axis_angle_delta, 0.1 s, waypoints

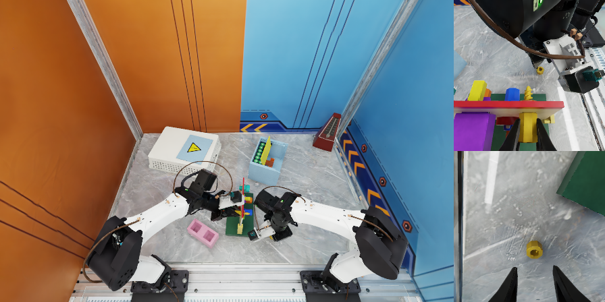R 159 -124 54, 0 -2 -100, 93 35 0, 41. L 204 30 144, -5 -81 -59, -100 7 0, 18. Camera -127 61 900, 64 0 -77, 0 -100 0

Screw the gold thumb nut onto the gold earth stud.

right position: 0.0 0.0 -2.5; rotation: 0.95 0.31 -0.08 0.5; gripper: 4.2
left position: 0.0 0.0 0.0; rotation: -0.94 -0.34 0.07 0.9; gripper: 0.0
